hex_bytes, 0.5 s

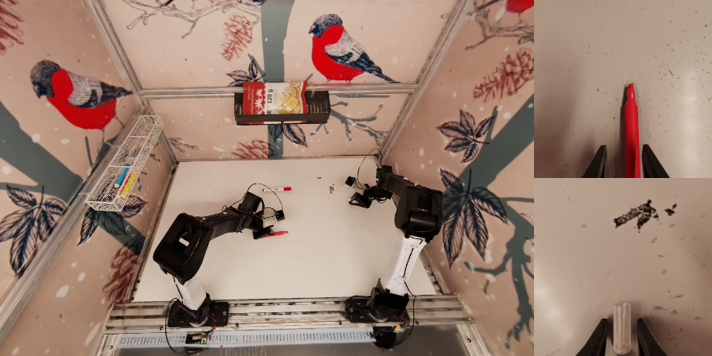R 397 867 572, -42 87 27, 56 1 83, 28. L 7 838 412, 60 79 15, 17 6 -98, 30. Camera 881, -1 77 64, 100 1 0

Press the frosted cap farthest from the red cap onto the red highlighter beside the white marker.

8027FD802800800800F2579381D85D7C87DD7D8ACF
